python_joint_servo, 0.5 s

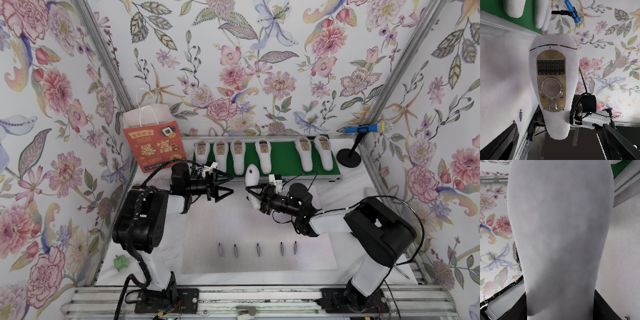R joints 36 100 37 57 -29 89, 314 31 153, 41 91 -10, -8 -8 -99, 50. L joints -7 104 43 49 76 -81, 347 103 162, 12 -99 -5, 4 -4 100, 82. Camera -136 62 875, 64 1 -76, 0 -100 -1
right.servo_j([0.636, 1.754, 0.648, 0.995, -0.502, 1.546])
right.gripper.move(0.050)
left.servo_j([-0.114, 1.815, 0.757, 0.854, 1.329, -1.413])
left.gripper.move(0.082)

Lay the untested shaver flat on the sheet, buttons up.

right.servo_j([0.651, 1.776, 0.616, 1.134, -0.510, 1.564])
right.gripper.move(0.034)
left.servo_j([-0.125, 1.867, 0.728, 1.143, 1.355, -1.607])
left.gripper.move(0.083)
